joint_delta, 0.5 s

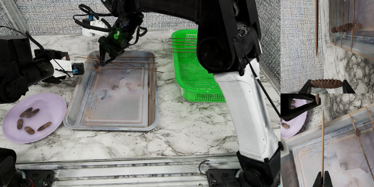R joints 40 128 118 -59 -30 -20, 336 92 139, -9 57 -81, 89 -31 -32, 2. L joints -10 72 23 26 4 88, 360 229 132, 89 -24 -38, -39 3 -92, 43. Camera -124 -39 500, 66 2 -75, 0 -100 -2

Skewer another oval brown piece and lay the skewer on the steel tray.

R507515496519478498498 L494505487535507494499
